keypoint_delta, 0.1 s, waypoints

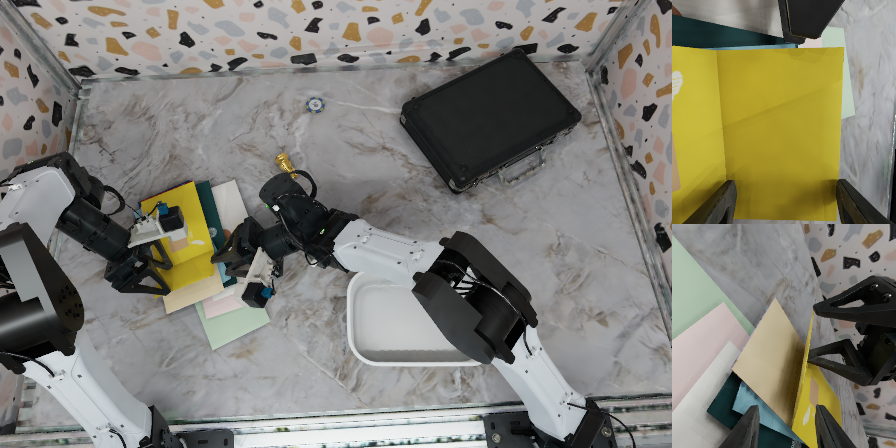R -192 771 239, -88 42 -24, -48 -82 32, 35. L -297 778 220, 57 75 -33, 23 -53 -82, 62. Camera 828, 0 93 38, 100 0 0

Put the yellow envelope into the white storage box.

R501499499501502499498494501 L503521502487508498489503490
